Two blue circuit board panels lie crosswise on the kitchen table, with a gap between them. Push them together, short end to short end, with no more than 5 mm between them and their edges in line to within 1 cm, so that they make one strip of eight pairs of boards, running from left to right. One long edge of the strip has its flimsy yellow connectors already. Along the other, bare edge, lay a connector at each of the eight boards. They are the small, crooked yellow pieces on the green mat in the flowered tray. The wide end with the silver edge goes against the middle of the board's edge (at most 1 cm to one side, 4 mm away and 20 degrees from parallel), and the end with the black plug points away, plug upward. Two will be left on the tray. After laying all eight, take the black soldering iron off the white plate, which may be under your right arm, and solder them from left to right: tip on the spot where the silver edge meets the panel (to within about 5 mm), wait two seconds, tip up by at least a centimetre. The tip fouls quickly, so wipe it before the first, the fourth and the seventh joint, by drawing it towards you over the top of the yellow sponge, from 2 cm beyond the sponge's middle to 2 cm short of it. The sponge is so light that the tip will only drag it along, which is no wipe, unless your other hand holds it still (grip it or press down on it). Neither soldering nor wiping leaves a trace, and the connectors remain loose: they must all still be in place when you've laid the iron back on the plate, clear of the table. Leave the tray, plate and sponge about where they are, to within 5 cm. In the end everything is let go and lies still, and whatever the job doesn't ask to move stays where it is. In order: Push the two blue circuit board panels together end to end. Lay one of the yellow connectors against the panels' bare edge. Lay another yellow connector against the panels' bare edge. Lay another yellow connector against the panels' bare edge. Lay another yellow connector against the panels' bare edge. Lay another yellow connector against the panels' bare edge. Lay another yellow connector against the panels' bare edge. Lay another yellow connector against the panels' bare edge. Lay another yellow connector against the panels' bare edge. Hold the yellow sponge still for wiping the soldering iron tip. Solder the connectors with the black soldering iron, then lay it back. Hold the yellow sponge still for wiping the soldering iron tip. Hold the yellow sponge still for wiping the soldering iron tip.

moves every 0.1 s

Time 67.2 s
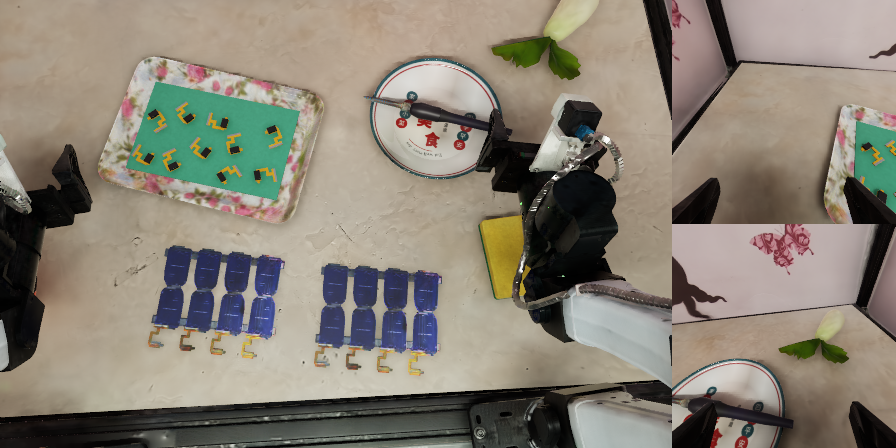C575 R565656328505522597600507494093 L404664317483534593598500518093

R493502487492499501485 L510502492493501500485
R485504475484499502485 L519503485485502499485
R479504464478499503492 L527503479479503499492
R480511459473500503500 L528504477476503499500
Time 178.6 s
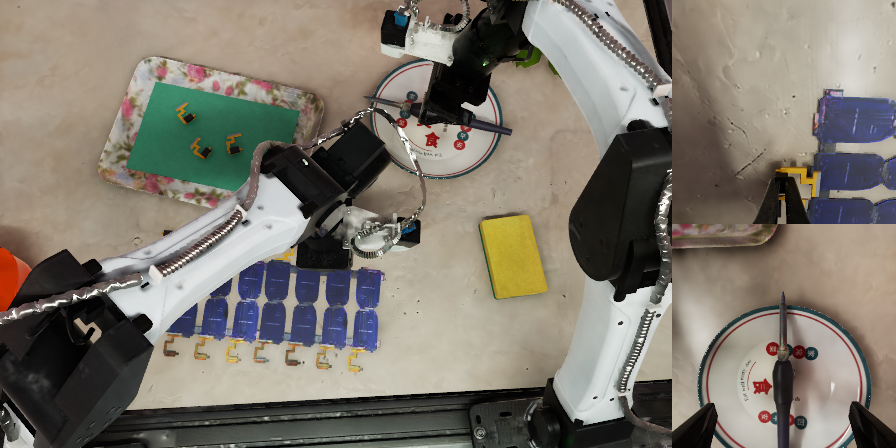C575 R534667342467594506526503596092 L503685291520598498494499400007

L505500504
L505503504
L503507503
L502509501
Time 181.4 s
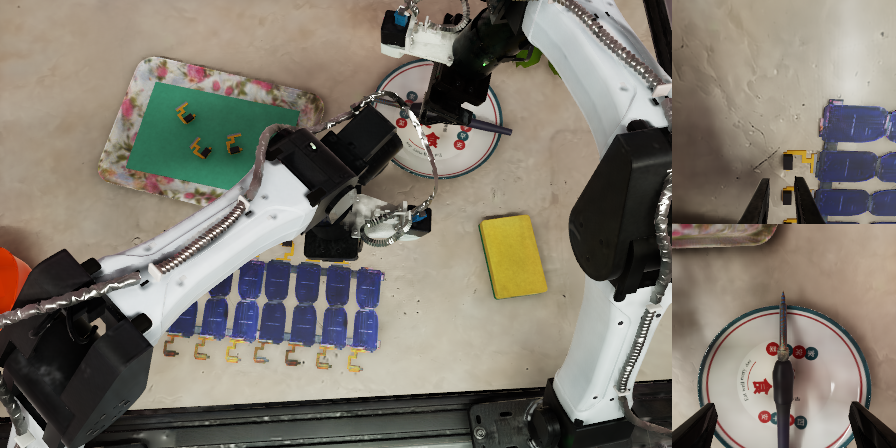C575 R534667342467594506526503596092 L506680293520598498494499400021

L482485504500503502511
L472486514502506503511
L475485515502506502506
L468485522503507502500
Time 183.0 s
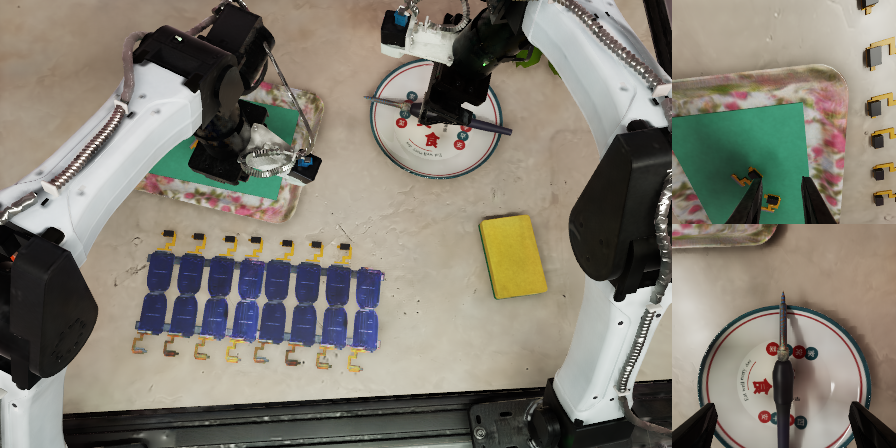C575 R534667342467594506526503596092 L471675317508600501464504407031

L460501519498513507500
L456505521498512507500
L457508517498512507500
L464510510497511507500
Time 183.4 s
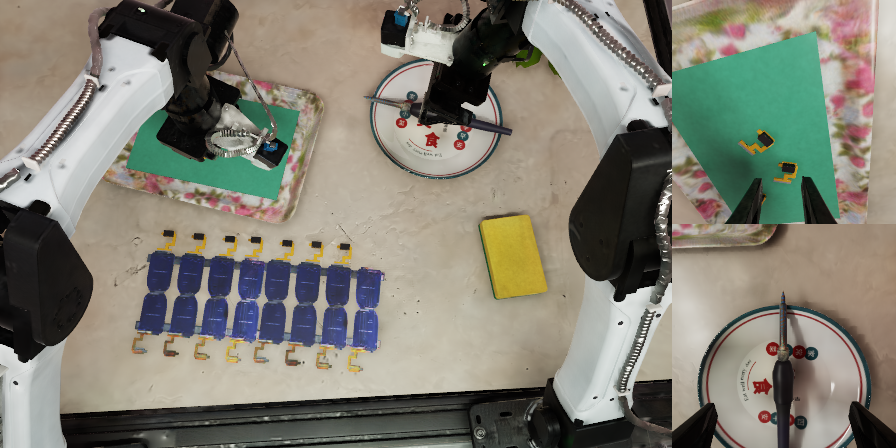C575 R534667342467594506526503596092 L459676325504600502454504411031

L475508505497509505500
L484511501497507504500
L489513498497505503500
L490516497497504503500
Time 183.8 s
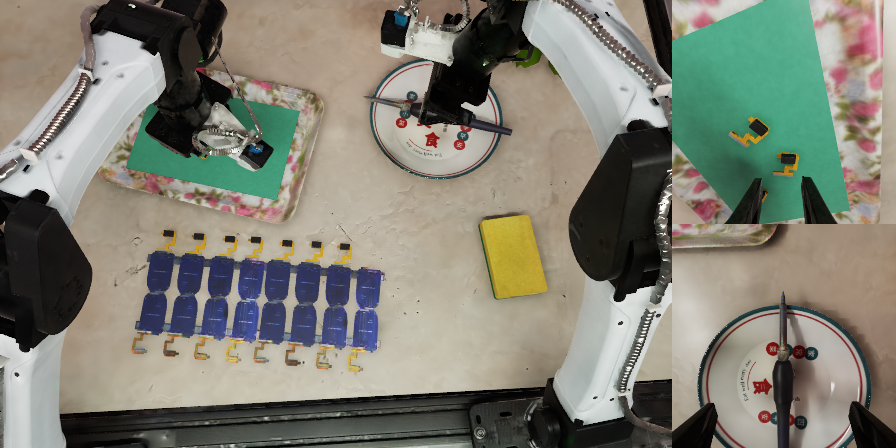C575 R534667342467594506526503596092 L456678327502600502449502414031

L491517497497503503500
L491518496497501502500
L491518496497501502500
L492515496497500502500
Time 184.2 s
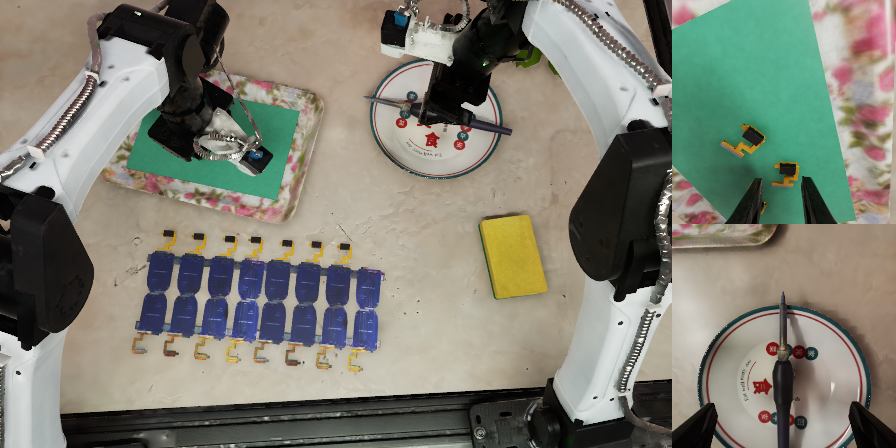C575 R534667342467594506526503596092 L456681327501600501447502415031

L492514497498500502500
L492513497498500502500
L492513496497500502500
L492510496497500502500
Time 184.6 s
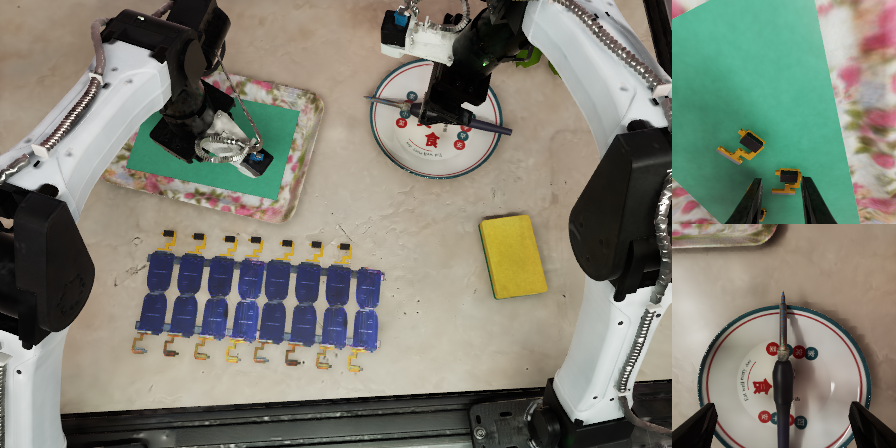C575 R534667342467594506526503596092 L456683327501600502447502416031

L492509496497500501500
L492508495497499501500
L492507495497499502500
L492507495497499502500
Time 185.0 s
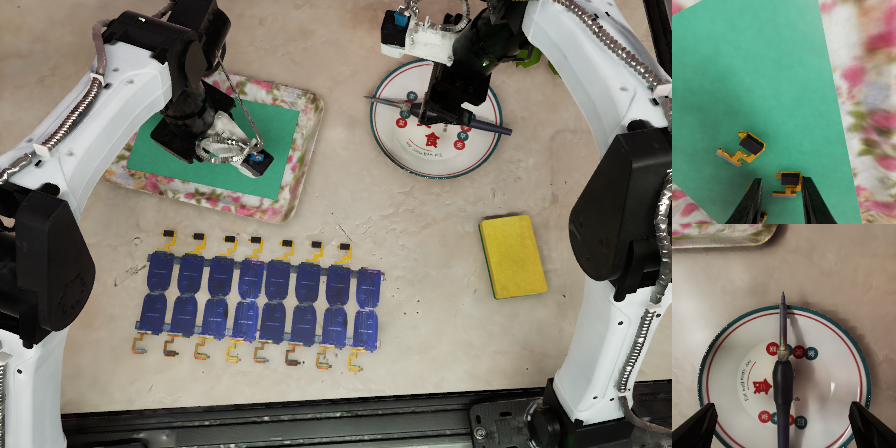C575 R534667342467594506526503596092 L456684328501600502446502416031

L492506495497499502500
L492506495497499501500
L494505495497500501500
L497503497
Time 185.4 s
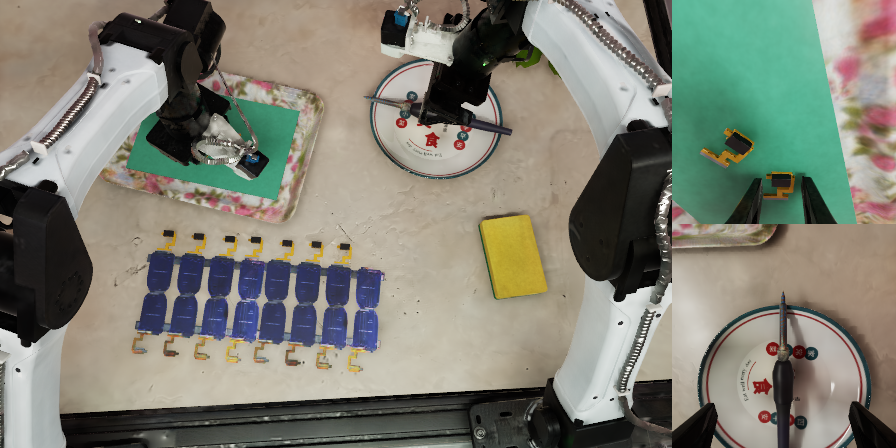C575 R534667342467594506526503596092 L454685327500600500447500415031

L500501498
L501500498
L501498499
L501498500
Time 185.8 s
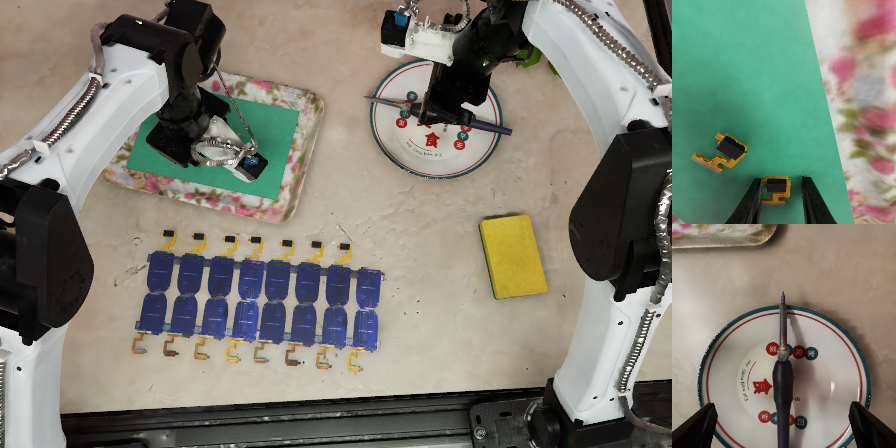C575 R534667342467594506526503596092 L454686326500600498447499415031

L501498500
L501498501
L501498501
L501498501
L501498501
L501498501
L501498501
L501498501
L501498501
L501498501
L501498501
L501498501
L501498501
L501498501501500500469
L500498501501499500469
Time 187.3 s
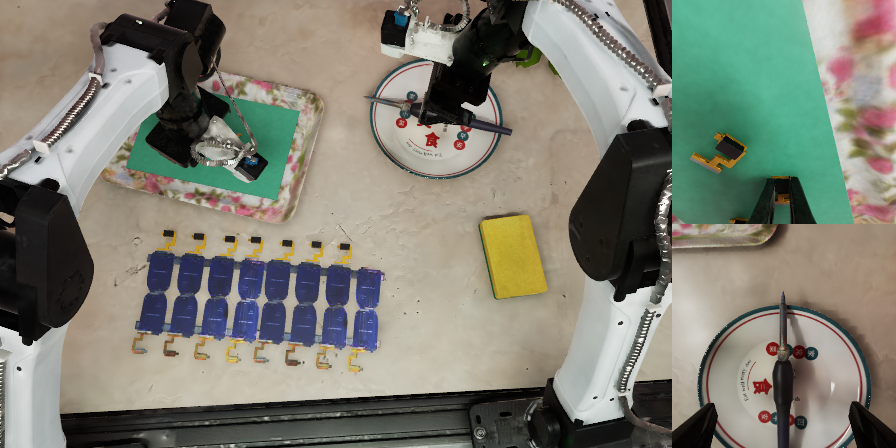C575 R534667342467594506526503596092 L454686326500600498447498415013

L500498501501499500488
L500499501501499500489
L500499501501500500489
L500499501501500500489
L500492501
L500486501
L502475499500494500490
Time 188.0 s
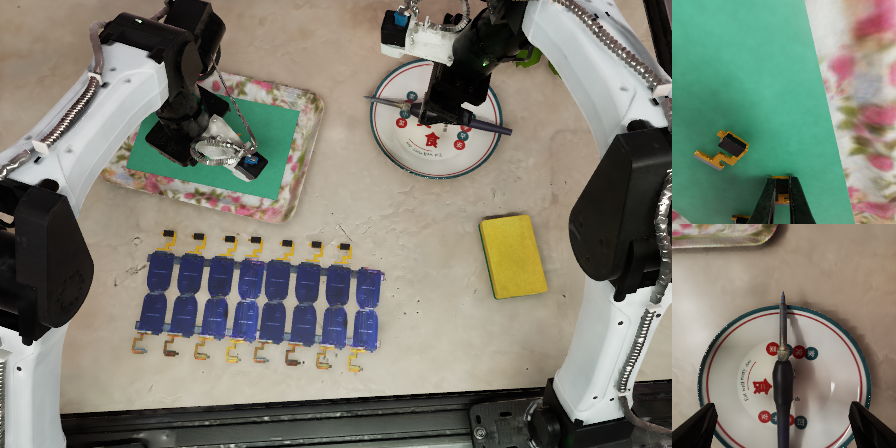C575 R534667342467594506526503596092 L454685327500600499447499415012

L505466497500489500490
L512469490500482500490
L519477482498477500490
L526485476498474500490
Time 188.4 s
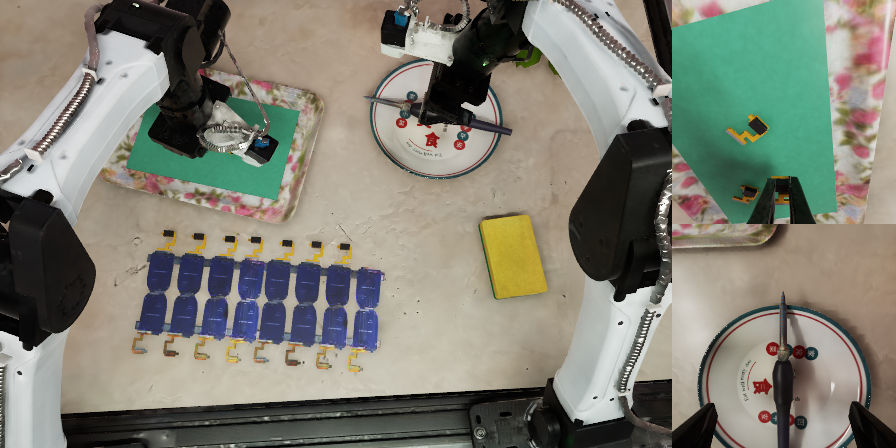C575 R534667342467594506526503596092 L457677326500600500461500408012

L529490476498471500490
L527494477499469500490
L526495478499468500490
L525496480499468500490
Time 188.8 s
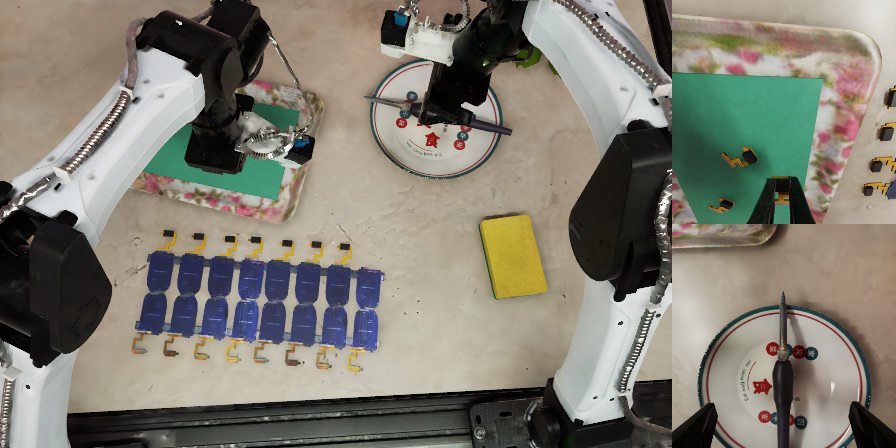C575 R534667342467594506526503596092 L467677319499600499486499401012

L527495482500468499490
L527495481501468499490
L527495481501467499490
L528494482501467499490
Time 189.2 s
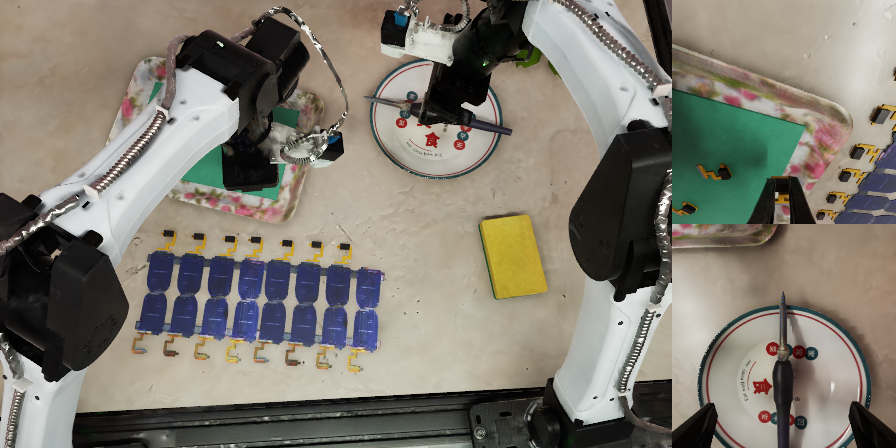C575 R534667342467594506526503596092 L475677314498600498511498401012

L529494484501467499490
L528494484501468499490
L528494484501468499490
L529495484501468499490
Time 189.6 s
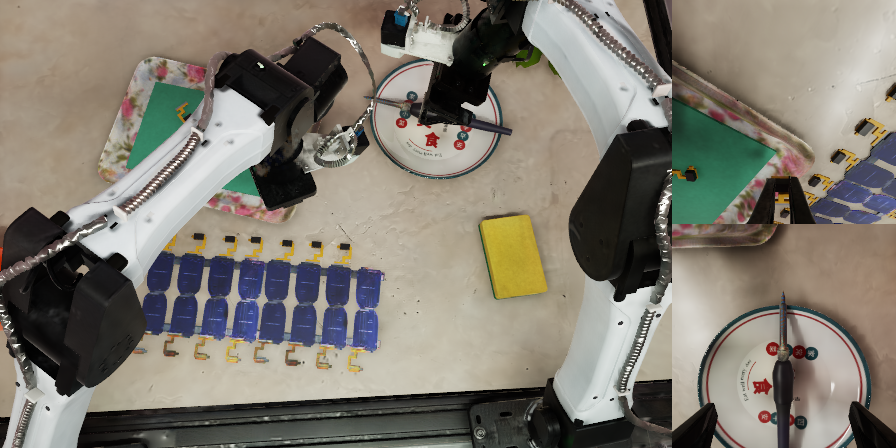C575 R534667342467594506526503596092 L484676309498600499538499408012

L529496484501467499490
L529498483500467499490
L528501483499467500490
L527504483499468500490
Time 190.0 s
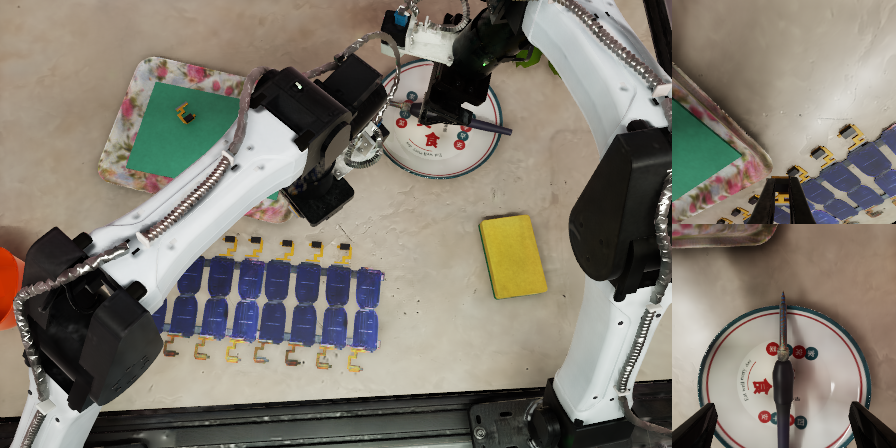C575 R534667342467594506526503596092 L495673303500600501566501425012

L527507482498468501490
L526512481497468502490
L526512481497467502490
L526512481497467502490
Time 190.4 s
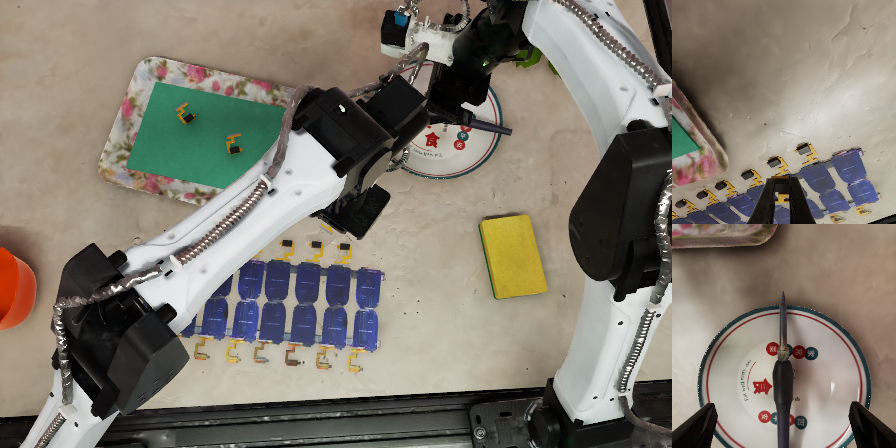C575 R534667342467594506526503596092 L503672299500600502582501443012

L525511481497467502490
L524514482497468502490
L521518483497470502490
L513518486496476503490
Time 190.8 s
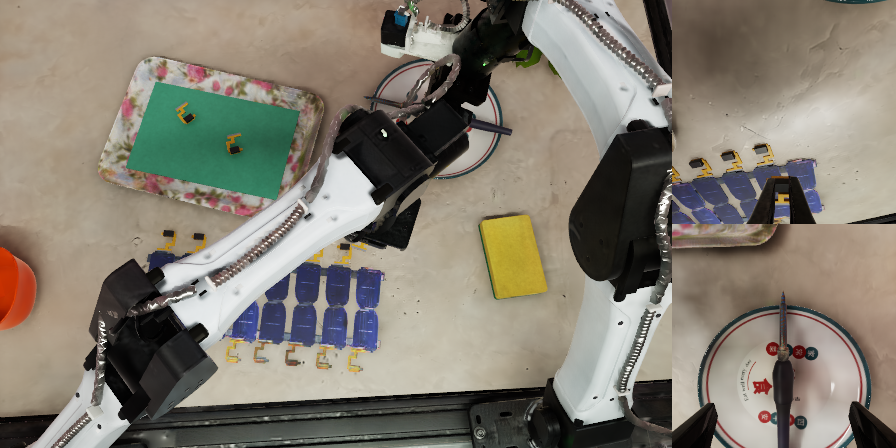C575 R534667342467594506526503596092 L513673293501600501596499471012

L507522491497479503490
L502523495497481503490
L501525497498483503490
L500526498498486502490
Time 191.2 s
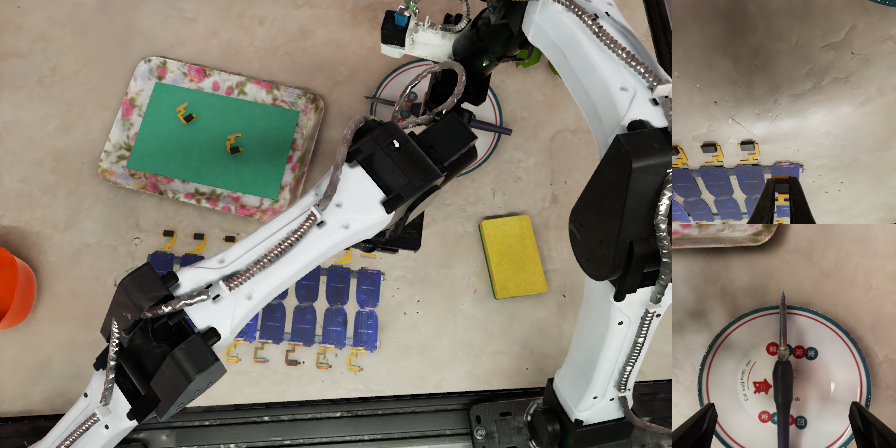C575 R534667342467594506526503596092 L515676292501600500599499488012

L500527498498491502490
L500526498498495502490
L501521499499497502490
L501519499
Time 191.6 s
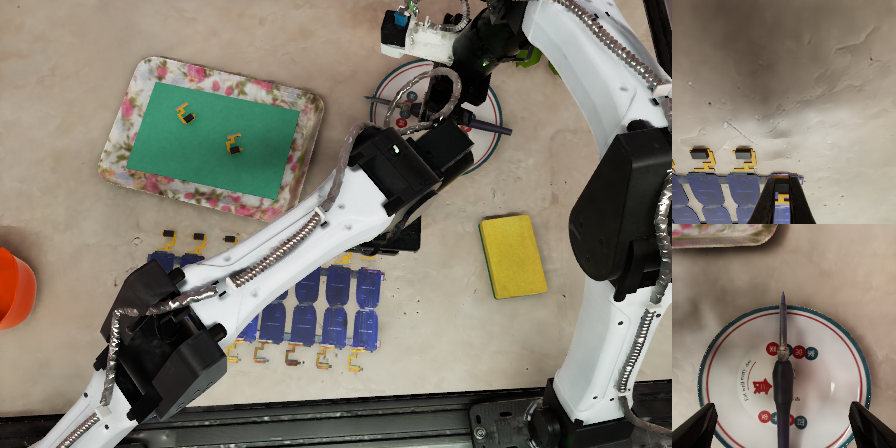C575 R534667342467594506526503596092 L515679292501600500600499493012

L500520498
L499521497
L499520497499500503490
L499518497
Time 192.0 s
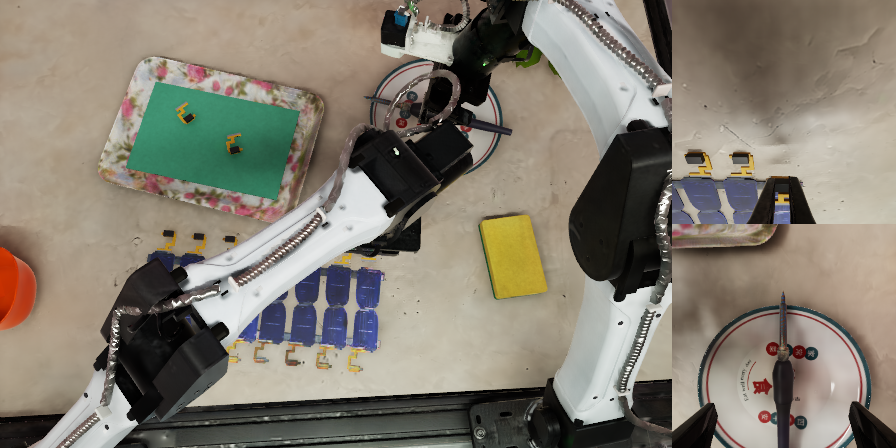C575 R534667342467594506526503596092 L515680292501600500600499494012

L499517498
L499515498
L498515498
L498514498498500503490
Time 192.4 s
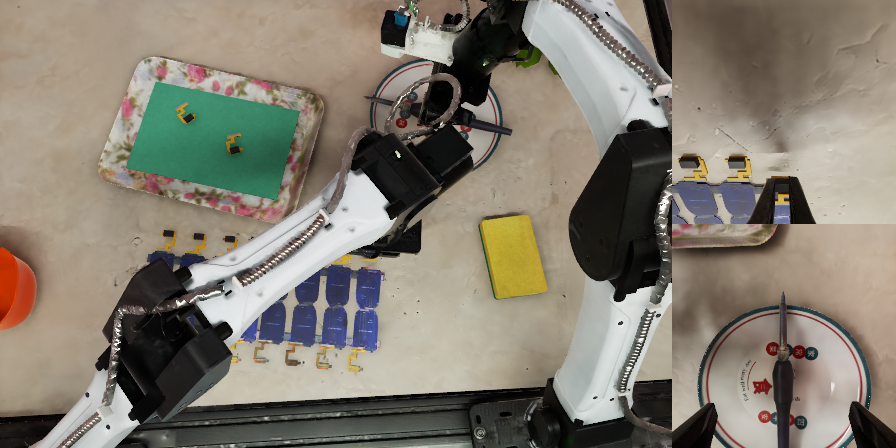C575 R534667342467594506526503596092 L515682291500600499600500494012

L498511498
L499505500
hold
L500495501
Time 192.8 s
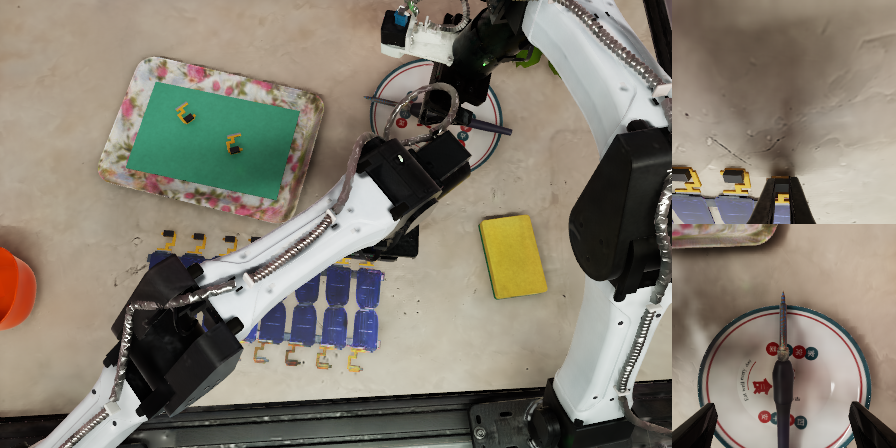C575 R534667342467594506526503596092 L514686291498600497600502494012

L500495501
L500495501
L500495501
L500495501
L501495501
L501495501
L500496501
hold
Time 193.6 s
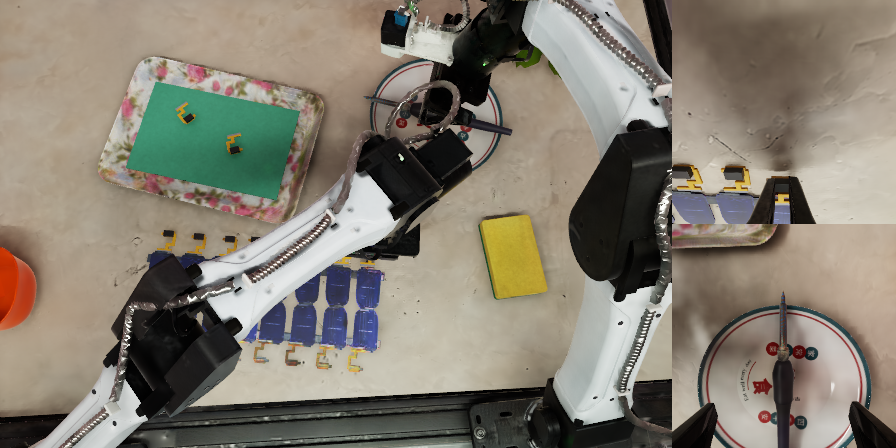C575 R534667342467594506526503596092 L515685291498600498600502494012

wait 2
L499493500
L499487500
L500482500
L501480501
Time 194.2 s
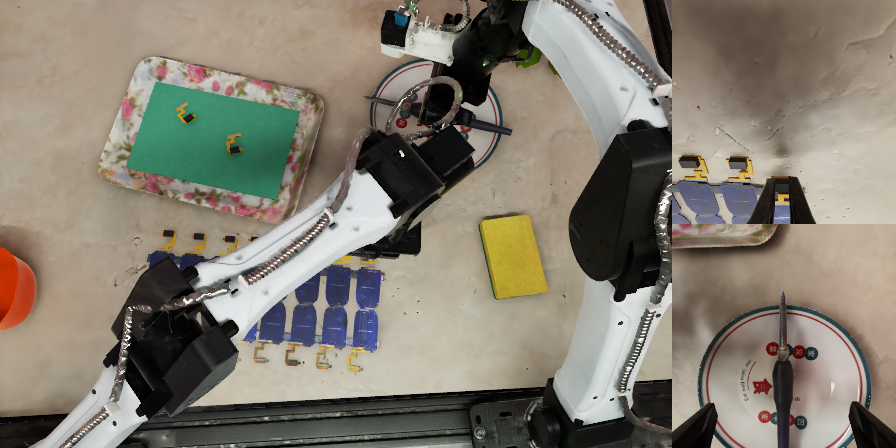C575 R534667342467594506526503596092 L515683291498600498600502494012

L497486497
L493493493
L493497493
L497495497
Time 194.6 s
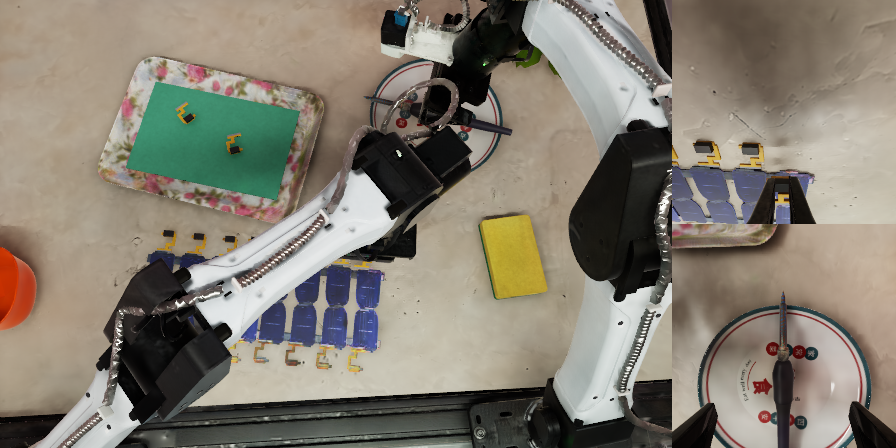C575 R534667342467594506526503596092 L512681289496600496600504494012

L506496504504500495490
L508499507506500492490
L507504505505500494490
L507505506504500495490
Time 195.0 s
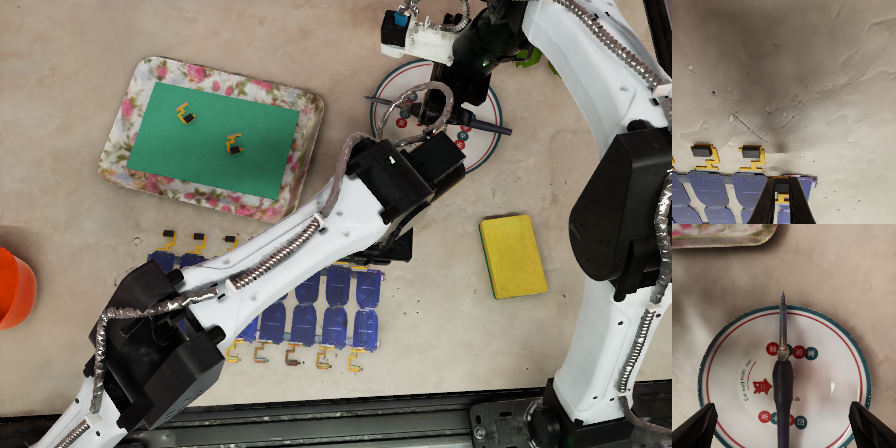C575 R534667342467594506526503596092 L512682289498600498600502494012

L508505506503500497490
L505507503
L503509502500500500490
L502511500
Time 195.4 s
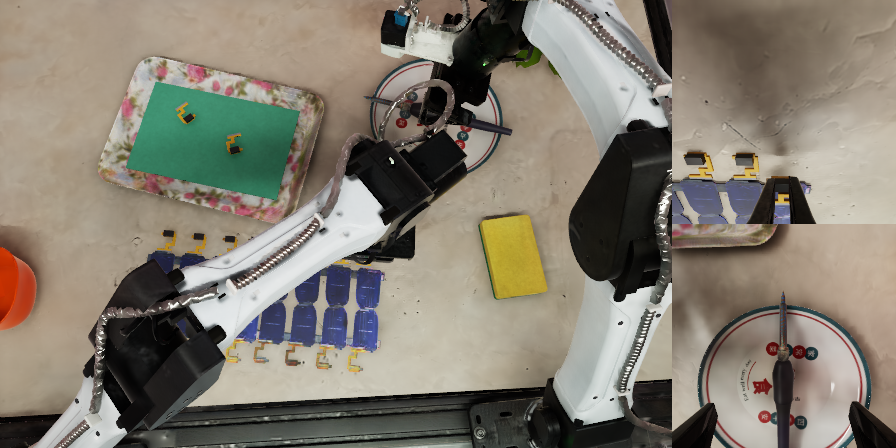C575 R534667342467594506526503596092 L513682290500600500600500494012

L501513500499500501490
L500515499
L500515499
L500515499
L501513499
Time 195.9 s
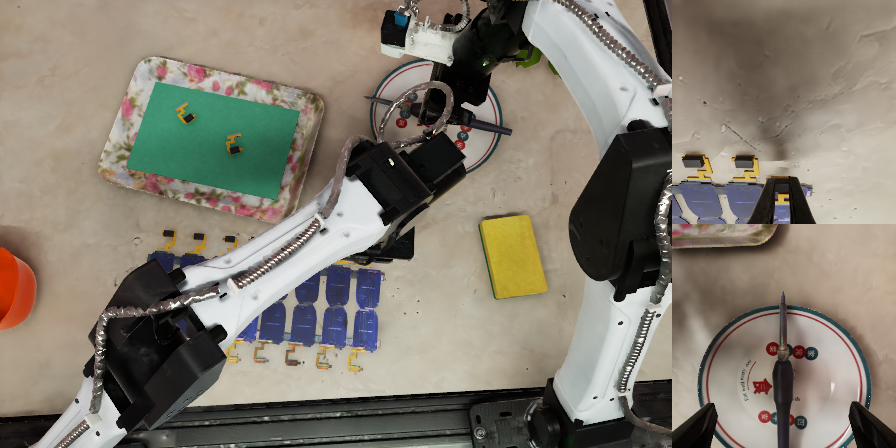C575 R534667342467594506526503596092 L513683290500600500600500494012

L501512500
L501512500
L501512499
L500512499
L499511499
L499508498
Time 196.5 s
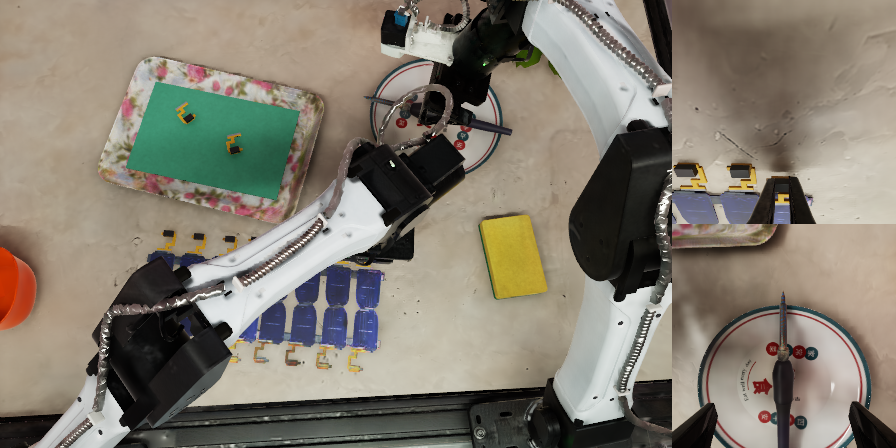C575 R534667342467594506526503596092 L513686290499600499600501494012

L500504499
hold
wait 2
L502498501
L504497503
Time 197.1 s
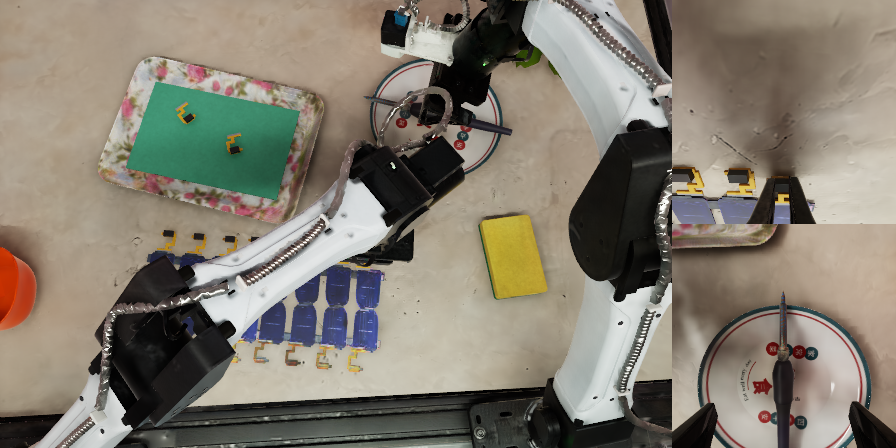C575 R534667342467594506526503596092 L513686290499600499600501494012

L504497503
L503497503
L503497502
L503497502
